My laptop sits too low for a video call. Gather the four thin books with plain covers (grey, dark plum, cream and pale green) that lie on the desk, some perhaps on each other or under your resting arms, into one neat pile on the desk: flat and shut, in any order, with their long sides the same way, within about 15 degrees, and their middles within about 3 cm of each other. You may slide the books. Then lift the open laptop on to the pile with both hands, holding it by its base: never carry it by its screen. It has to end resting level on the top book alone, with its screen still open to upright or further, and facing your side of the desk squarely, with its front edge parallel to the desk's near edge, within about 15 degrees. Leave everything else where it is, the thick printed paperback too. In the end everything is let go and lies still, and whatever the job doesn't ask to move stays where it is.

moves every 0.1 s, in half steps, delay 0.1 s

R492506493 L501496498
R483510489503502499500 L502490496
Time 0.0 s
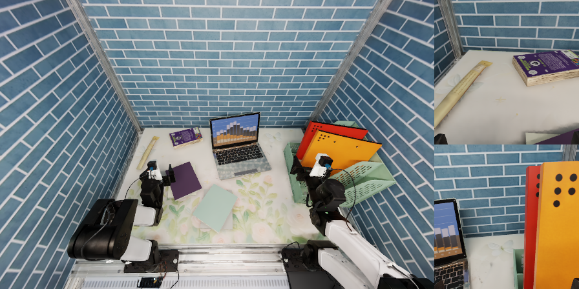C550 R595643354509497600599506491094 L426670360479516596598501521093

R467526482497500505500 L512482495497504501500
R457530479493498508500 L524472493495510502500
R448526474491496516500 L536474483486516501500
R443532471486494522500 L542482477476520503500
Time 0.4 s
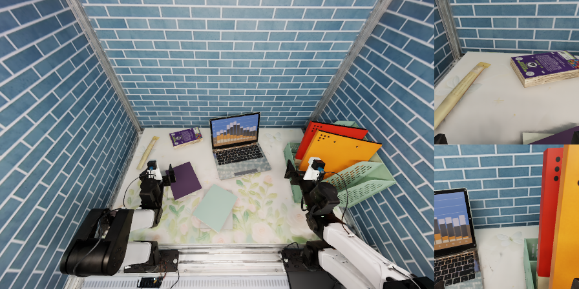C550 R588648352505500600600507495094 L428667359481517597598501519093

R435540469481492526500 L551496469466524504500
R431546467477490530500 L555510462457526504500
R424544468472490535500 L562526449447530505500
R420540468468490537500 L565534440442532507500
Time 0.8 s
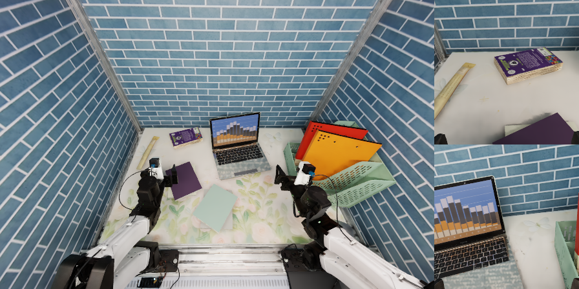C550 R574652347494508600598519504094 L436661355491525596600502508093

R409546466460488540490 L575538429435538506490
R403548465456488542490 L581540419429540505490
R390554460445488547487 L586548408418544503487
R380566453434486550492 L590552397412548502492
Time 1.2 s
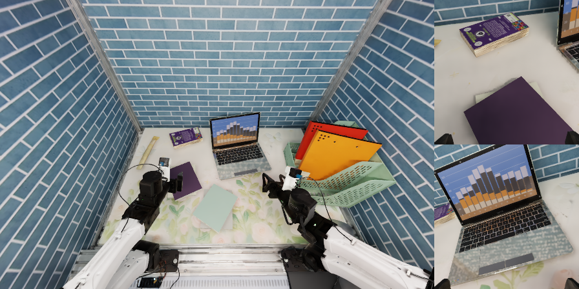C550 R556661341478524595592538511082 L448662347508549587599504489082

R383558452428490549489 L588556393409548500489
R389554453424492547493 L583556390408550498493
R399546456420498543493 L576552393408548493493
R404546455418500537500 L572542398410546490500
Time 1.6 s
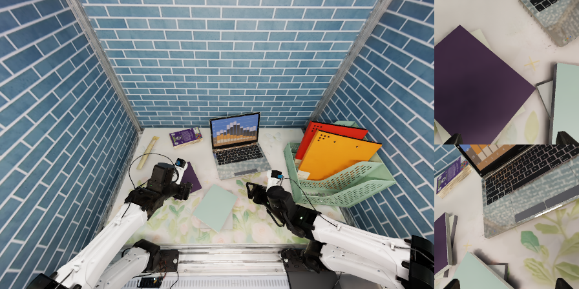C550 R537672334464550578581558500070 L463670334526579555593494465069

R415546456416502529500 L568540405412544486500
R425546454415504522500 L562538411413542484500
R442542459420506513500 L548538424421536482500
R457540465426508505500 L540534435428532481500
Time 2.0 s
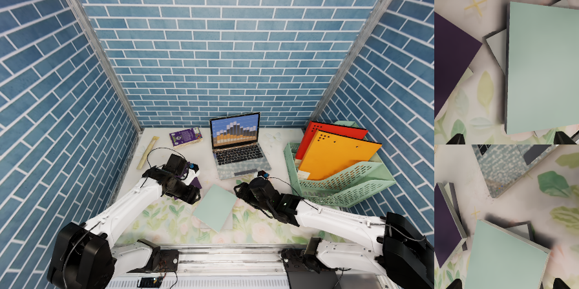C550 R523680328456572554573564475067 L473679323536593510585472455066

R475540470440506501500 L529532447443524483500
R490540476454506497500 L521528461456520485500
R499534481470504497500 L511518472472512489500
R500526488482504499500 L508510481482506490500
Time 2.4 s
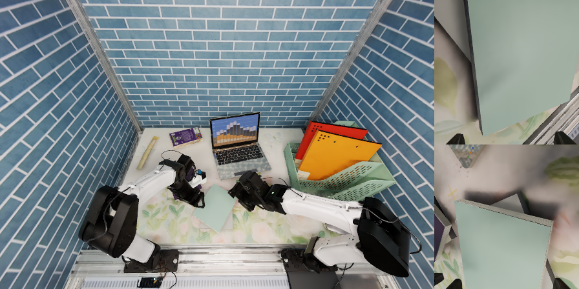C550 R518686324456584533571555456067 L478688317540590480578456455066

R497510496491502500500 L505498487490504493500
R497504501 L504494489492502493500
L501496489492500493500
L501496489491500495500
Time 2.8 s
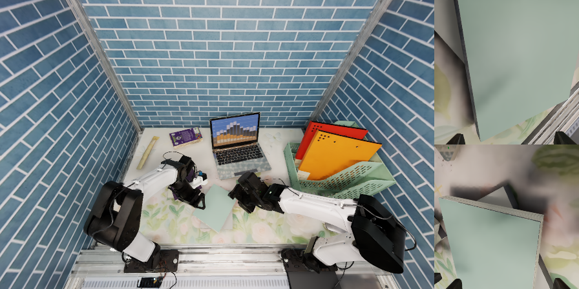C550 R518688322457585530571552453067 L478689316541588478576453455066

L501496489493500496500
L501496489493500496500
R498498504 L500498488492500498500
R498496504 L500498488492500498500
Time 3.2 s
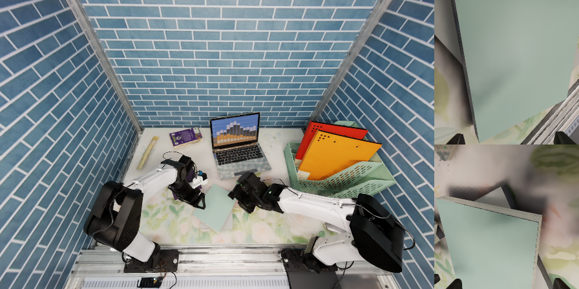C550 R518689322457586529571552453067 L479688316542588477575452455066

R499496502 L499498490494500499500
L498498495
hold
hold
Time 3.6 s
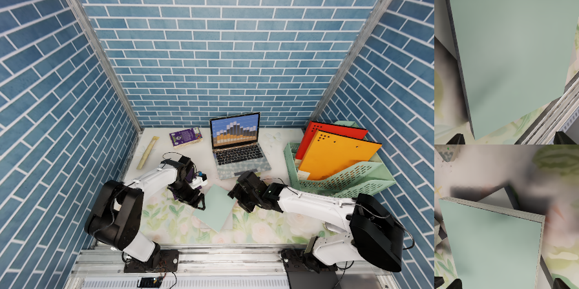C550 R518689323457586529571552452067 L478688315543587475575450456066

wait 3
R501512503 L499512502
R500526504 L499526502501498503500
R500538504502498501500 L498540504
R499548502 L498550504
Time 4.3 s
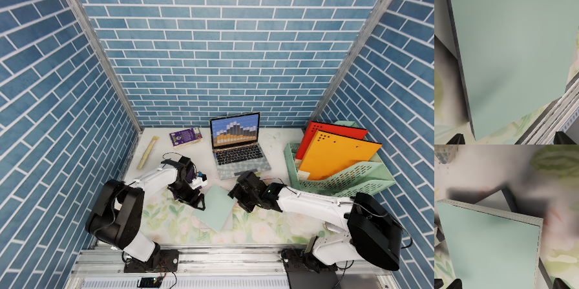C550 R518689323458586529571551452067 L478689314543586474575450456066

R501548498 L500548504
R500542500 L501542507
R500532500 L500534509
R500526500 L500530509
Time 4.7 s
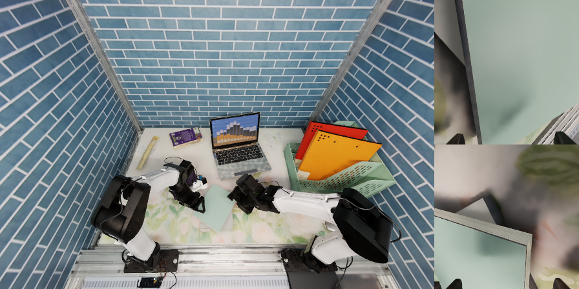C550 R518696323458586528571551451067 L478696314543586473575449457066

R505528496501496498500 L499528506
R509530491 L497526505503498504500
R510526490 L496520503
R510520490 L496514503
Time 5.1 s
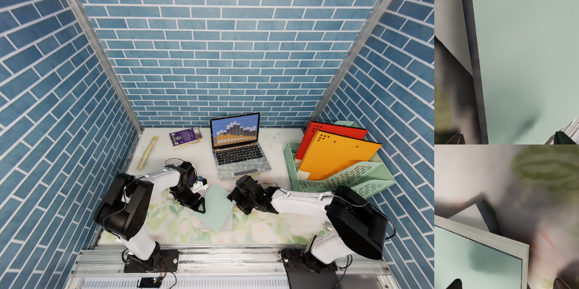C550 R518699324458586528571551451067 L478698314543586473575450457066

R507514492 L496512503
R506512494 L495510502
R507512492 L496510500
R506510494 L496510500
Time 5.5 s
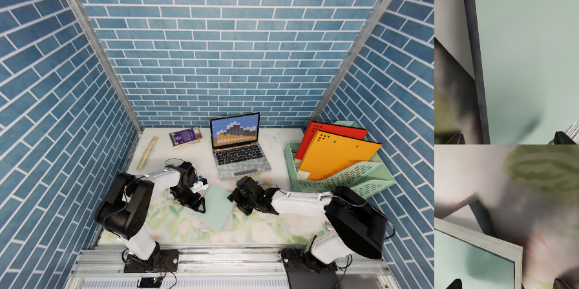C550 R518700323457586528571551452067 L478699314543586474575450457066

R506510494 L496510500
R508510493 L496506503
R508510493 L497504501
R508510493496500495500
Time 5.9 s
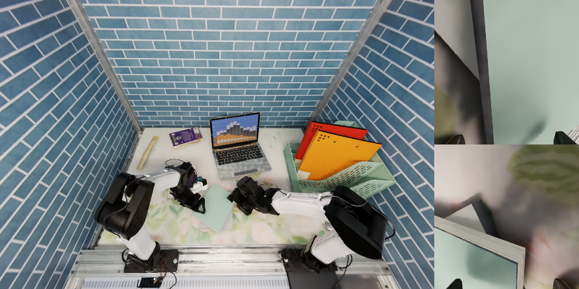C550 R518700323456585529571552453067 L478700314543587474575450457066

R508510493496500495500
R508510493496500495500
R508510493496500495500
R508510493496500495500
R508510493496500495500
R494482506500502500500 L505486498502502496500
R482454520506502506500 L514468499500502491500
R476450523506502506500 L519464494500502491500
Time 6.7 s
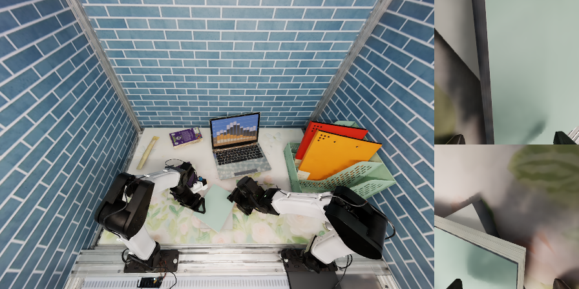C550 R518700323457586529572552453067 L478700314543587474576450457066

R468446530508502507500 L524458490499500493500
R458444536512502511500 L531458489500500491500
R452448538513502514500 L534462487501500489500
R455452537513496514500 L534466487500494487500
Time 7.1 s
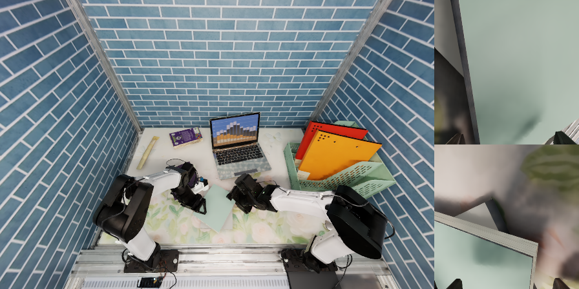C550 R517697324458586528572550453067 L480698313542587474575451457066

R456452540514492517500 L535470485499490486500
R459452537514482517500 L534472484497482485500
R462454536513476514500 L534472484498478483500
R464456537513470514500 L535472485500472484500
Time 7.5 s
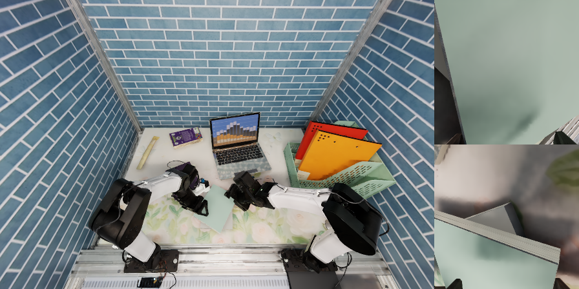C550 R515697327456586526574551456067 L482698311543587476577451460066

R460456535514466512500 L537472486500468484500
R461458534514462512500 L538472489500466487500
R460458531514460512500 L537474495502464488500
R460458531513458514500 L539474496502464488500
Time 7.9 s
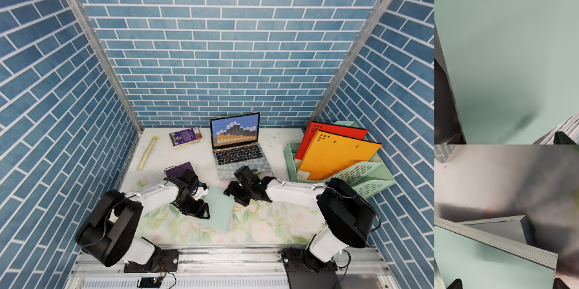C550 R514697330453586519580551467067 L483698307546587482582450472066

R460458528513458514500 L538474500505462487500
R463462526511460513500 L537476504504464489500
R465464522512464511500 L533476507504466489500
R471466520510470510500 L529478509503470490500
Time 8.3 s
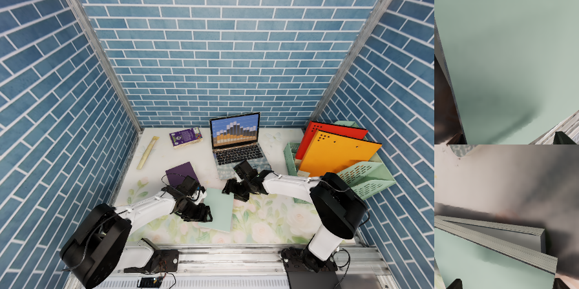C550 R513697332450586511584551480067 L486697304549587489585450485066

R473468520510474510500 L523480508504474493500
R476466519510482510500 L521480511505482491500
R476466519510488510500 L518480512505490491500
R476464519510492510500 L517480511505496491500
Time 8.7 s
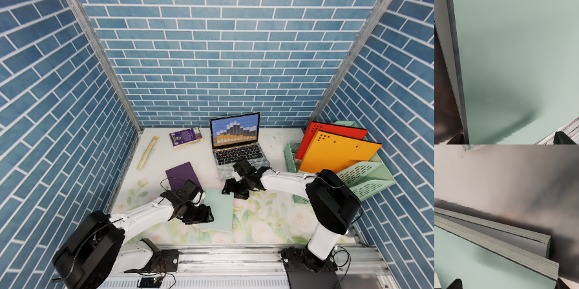C550 R512697332450587504586550490067 L487698303549587496587451497066

R475464521509496512500 L518480510506500489500
R474464522509498512500 L518480510507500490500
R474464522509498512500 L518478510507502490500
R477468522509498512500 L516480509507502490500
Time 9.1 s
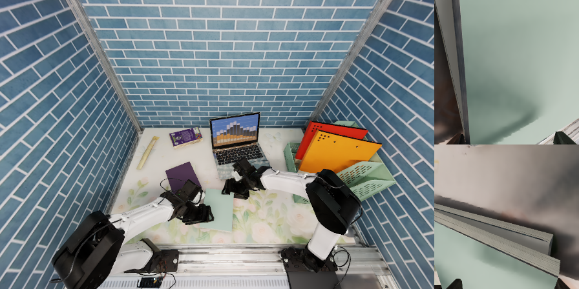C550 R512697332450586504586550492067 L487697304549587497587451499066

R481474515509498509500 L513482509505502491500
R486482508505498507500 L512486507504502493500
R488486505503498506500 L511490506501502494500
R490486506503500506500 L509490505
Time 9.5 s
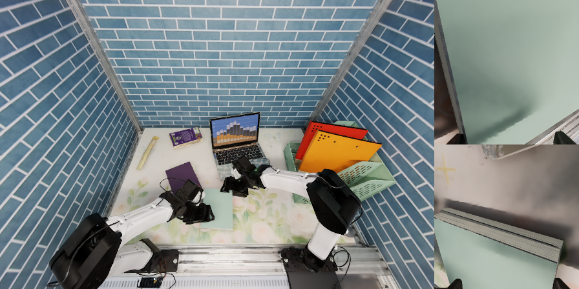C550 R511695334448585505585552493067 L488696304550587498587450498066

R491488504504500505500 L509492505
R495492502 L506492506
R497494501 L506494506
R498494499 L504494505
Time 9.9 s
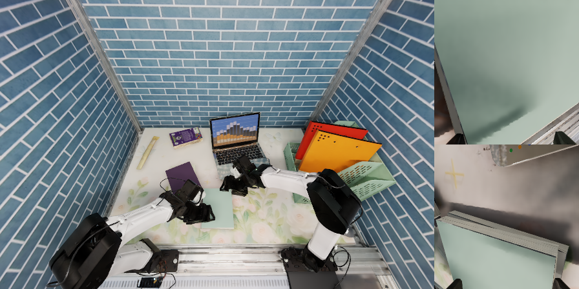C550 R510694335446584507584554494067 L488696304551586497586449498066

R499496497 L504494505
R500496496 L504496505
R500496496 L503496506
R500498496 L503498504
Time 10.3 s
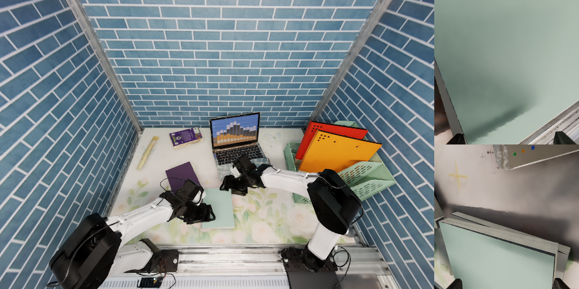C550 R509693336446584508584555495067 L489695304552585497585448498066

R501502494
R501504494
R501504494
R501504494
R501504494
R501504494
R516506500499502497500 L476514485493498510500
R531508506503504495500 L453526465482498515500
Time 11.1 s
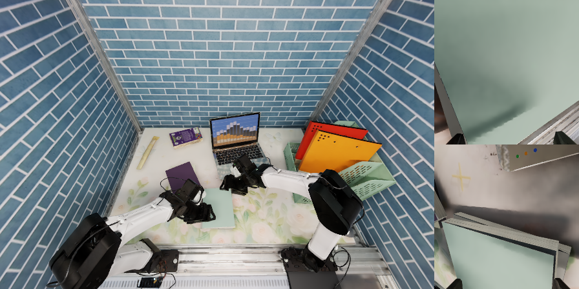C550 R509693336446584508583555495067 L489695304552585497585448498066

R541498504505504496500 L446514461481498515500
R548488508505504496500 L443504458477498513500
R527472522508500498500 L448484465479498509500
R507464533510498499500 L457468479483498507500
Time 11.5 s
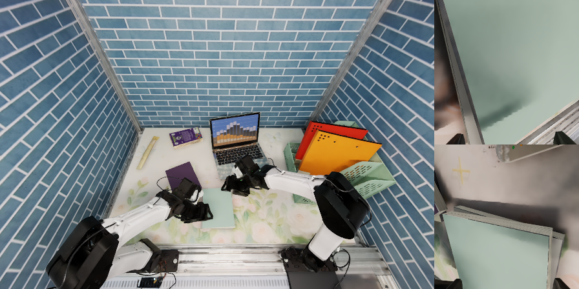C550 R512690335445583509583556495067 L486694305552585498585448498066

R468474542508488498500 L434466505479492505500
R439480553510482499500 L409472521475486504500
R421498562510476499489 L383486534473480504489
R418518554507472495489 L381496531470484500489
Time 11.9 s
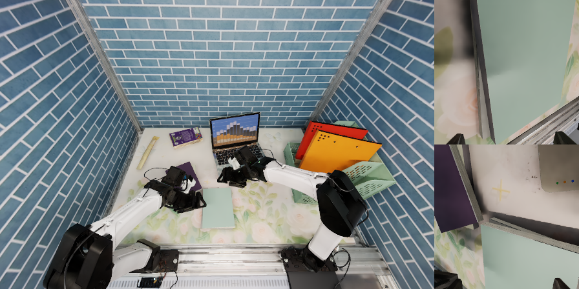C550 R506682341441580512580560501067 L479685314555584504584445503066

R418524554509468496483 L384500533473484495482
R417520560512468500488 L390498538478484490487
R417522560514464503484 L396502544483482489483
R418526558514462503490 L402504547485478485490
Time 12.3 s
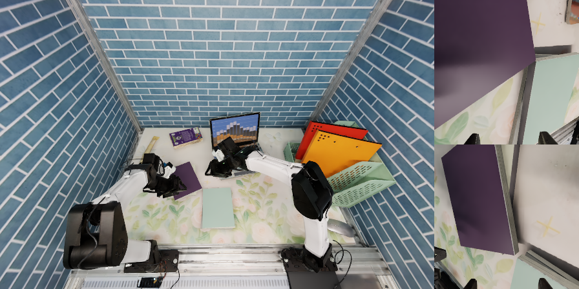C550 R486680352435576506575563519043 L455682334554583514581444517041

R429540550516458504494 L415514543489472483494
R439550542518456505500 L427522538490466481500
R466566525517460502500 L457536516492470482500
R484578516515466501500 L479548505491474484500
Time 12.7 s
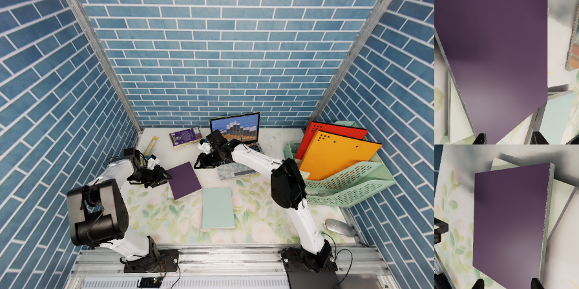C550 R471679361429570500565566539035 L439683347555579527575439527033

R501576507508478498500 L500548488487482486500
R506566510505486498500 L509552475483486486500
R508550515504494497500 L511542467478490486500
R508540515504498497500 L511534463477492488500
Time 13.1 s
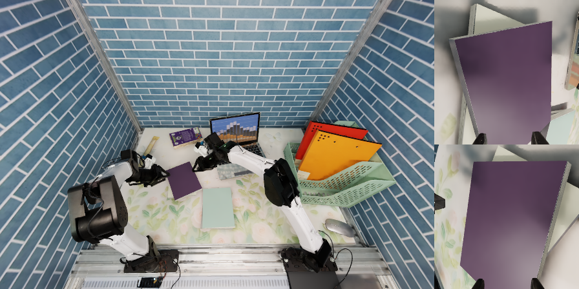C550 R469685360428569494558565548035 L436686352554577535572437527033

R509542516 L513530459474494488500
R511544517503500495500 L512530457474494488500
R512544516501500494500 L513530455473494487500
R512546516501500494500 L513530455473494487500
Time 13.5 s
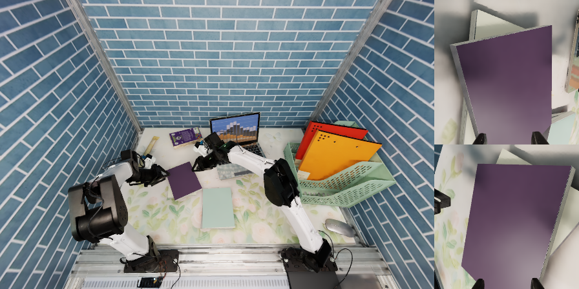C550 R468685360427568494557566549035 L435686352554576536572436527033

R513542514501500494500 L514528458474494488500
R510530510 L512518466480496491500
R508512511 L508508477489498494500
R506500510 L503500490
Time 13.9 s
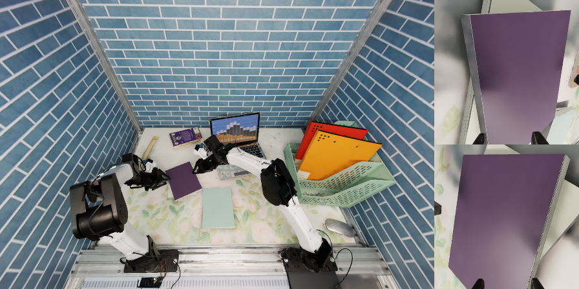C550 R469690360428569493558565550035 L437690348556577530569436535033

R504500509 L503500495
R502500505
R501498503
hold
